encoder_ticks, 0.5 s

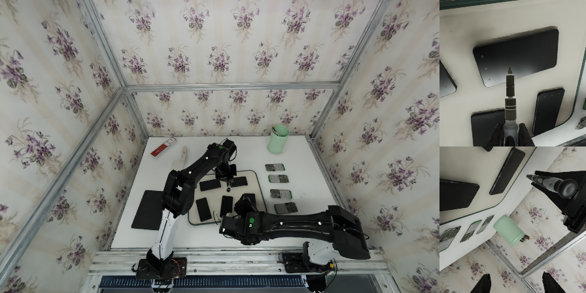R joints 75 90 59 -50 64 -51, 215 -64 166, 89 -16 -43, 43 59 68, 46. L joints -35 129 114 -67 16 -33, 357 -3 95, -5 -30 -95, -5 -95 31, 12. Camera -123 60 899, 67 -2 -75, -4 -100 -1
2904,3075,2721,1483,2772,1464,46,1653,3510,3344,1282,2232,1673,12

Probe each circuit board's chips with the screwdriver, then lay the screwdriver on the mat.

2904,3075,2721,1483,2772,1464,45,1575,3469,3373,1247,2229,1284,0
